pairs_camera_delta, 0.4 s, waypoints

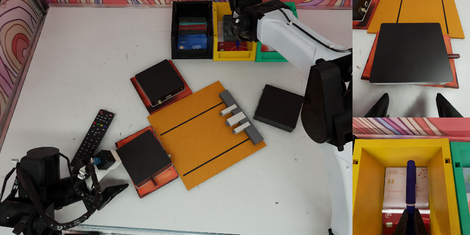R 178 -252 800, 8 -23 97, 100 2 -8, 10. L -145 141 672, 67 -12 73, 54 75 -38, 62. Camera 696, -5 -42 -91

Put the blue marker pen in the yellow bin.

R: position x=+1 y=+4 z=+14 rotation rx=+0.7 ry=+0.0 rz=+0.1 grip=-10 | L: position x=+0 y=+0 z=+0 rotation rx=+0.0 ry=+0.1 rz=+0.0 grip=-1
